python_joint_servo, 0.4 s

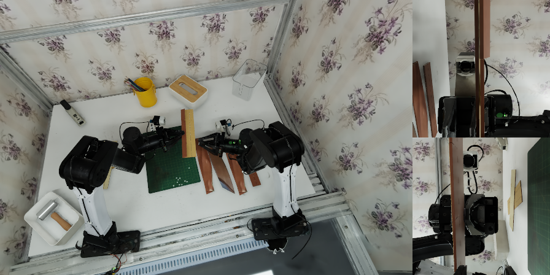R joints 17 123 35 87 -58 91, 330 -46 113, 25 97 -1, -2 -1 -100, 25. L joints -19 119 43 75 56 -90, 361 30 137, 26 -96 -1, 2 -1 100, 4. Camera -96 -36 877, 50 -3 -86, -9 -100 -1
right.servo_j([0.300, 2.139, 0.603, 1.513, -1.008, 1.588])
right.gripper.move(0.025)
left.servo_j([-0.336, 2.071, 0.745, 1.311, 0.969, -1.578])
left.gripper.move(0.004)

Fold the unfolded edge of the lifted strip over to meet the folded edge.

right.servo_j([0.346, 2.150, 0.628, 1.495, -0.959, 1.585])
right.gripper.move(0.026)
left.gripper.move(0.000)
